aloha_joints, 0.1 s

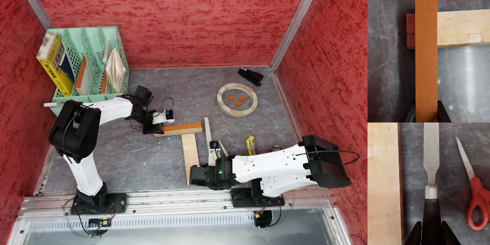R joints 83 73 35 -50 30 81, 109 -138 61, 51 -4 -86, 1 -100 5, 22. L joints -25 106 64 -32 30 59, 302 70 51, 0 -54 -84, -100 -1 1, 22. Camera -164 -1 848, 53 -3 -85, -4 -100 1
[-0.433, 1.847, 1.113, -0.560, 0.519, 1.035, 0.24, 1.450, 1.266, 0.606, -0.870, 0.525, 1.419, 0.24]

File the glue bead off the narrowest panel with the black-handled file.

[-0.433, 1.847, 1.113, -0.560, 0.519, 1.035, 0.00, 1.457, 1.317, 0.638, -0.790, 0.517, 1.370, 0.00]
